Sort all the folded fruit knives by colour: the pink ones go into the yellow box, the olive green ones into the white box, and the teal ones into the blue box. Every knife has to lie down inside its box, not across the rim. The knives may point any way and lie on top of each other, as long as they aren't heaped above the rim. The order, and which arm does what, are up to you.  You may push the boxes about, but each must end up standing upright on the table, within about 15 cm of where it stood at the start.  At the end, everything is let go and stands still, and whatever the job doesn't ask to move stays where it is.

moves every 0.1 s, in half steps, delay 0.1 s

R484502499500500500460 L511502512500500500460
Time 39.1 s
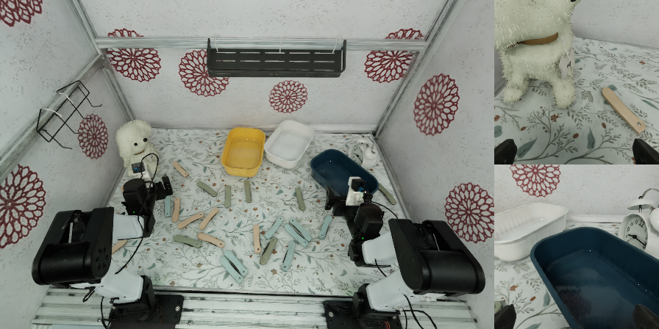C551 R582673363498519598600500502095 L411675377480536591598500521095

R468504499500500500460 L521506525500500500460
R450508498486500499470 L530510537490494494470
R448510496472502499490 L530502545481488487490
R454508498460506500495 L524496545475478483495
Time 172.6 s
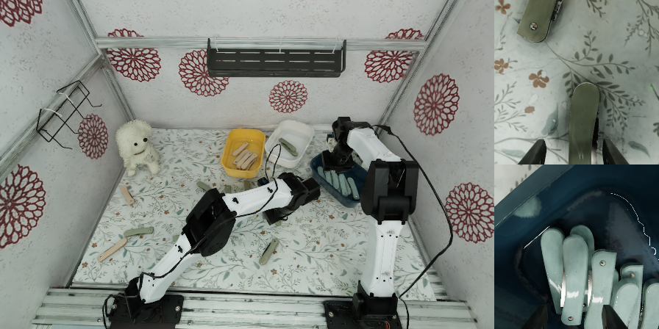C551 R582683390499599515600502500046 L518692349479594526586505551045

R467432475510484504500 L407424482498470492500
R457446470508482506500 L403444484496470492500
R446458464508480506500 L409458484496470490500
R440476461506480506500 L411464484498470490500
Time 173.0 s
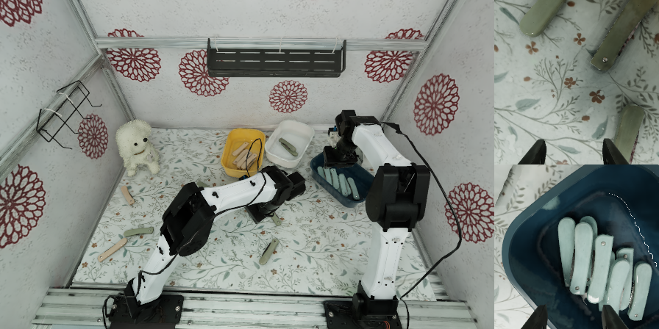C551 R579673386497598520600502505046 L504685347475594522578506563045

R440486463506482506500 L415464486499470488500
R441490469510482506500 L417466486499470488500
R441492473512482505500 L417470486499470488500
R439496475514484505500 L415474486499470488500
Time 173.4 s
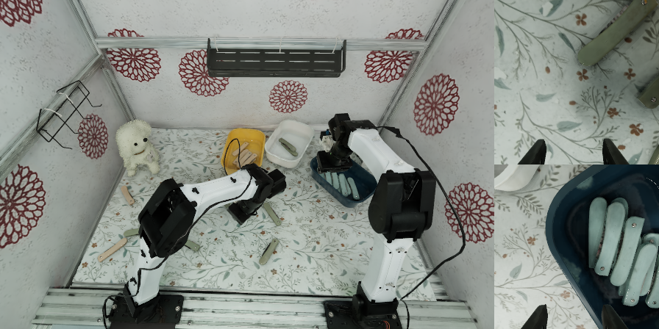C551 R571671379493598520599504512046 L490683345473595517567506574045

R439496477514484505500 L415478486500472490500
R439500479516484505500 L415480484502472490500
R441502479516486505500 L417480484502472490500
R441504479516486505500 L415482482502472490500
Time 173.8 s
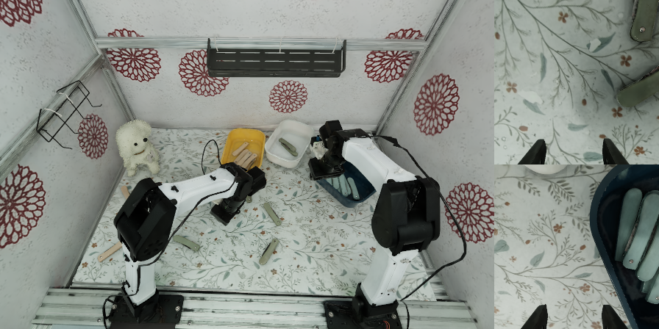C551 R563672373491597523598505520046 L476683343471595513556506583045

R441504481516488505500 L415484484502472492500
R441504481516488505500 L415486484502472492500
R443506481516488505500 L417490482502472494500
R445508480516488505500 L417490482502472494500
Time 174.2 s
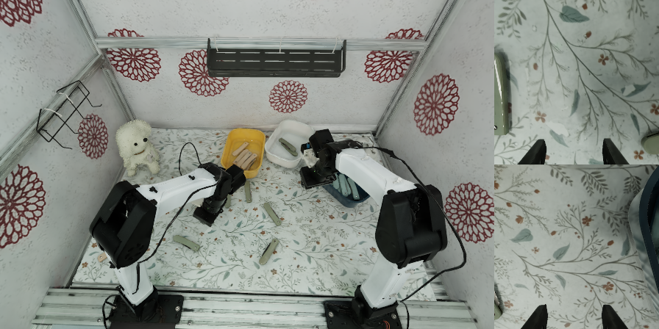C551 R554673368488596526596505528046 L462684342470595509543505590045

R445508480516488505500 L417490482502474494500
R445508480516490505500 L415490482502474494500
R445508480516490505500 L415492482502474496500
R447510480518490505500 L415494482502476496500
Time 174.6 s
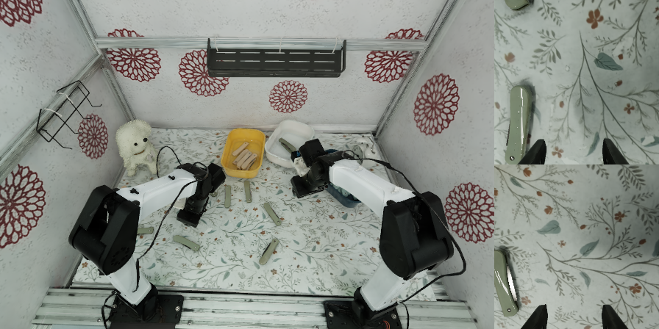C551 R546676362484594529594505534046 L449684340469595504528505596045

R447510480518490505500 L415496482502478498500
R447510482518490503500 L415494480502478500500
R447508484518490503500 L415494482502480500500
R449510484518492503500 L413494482504480502500
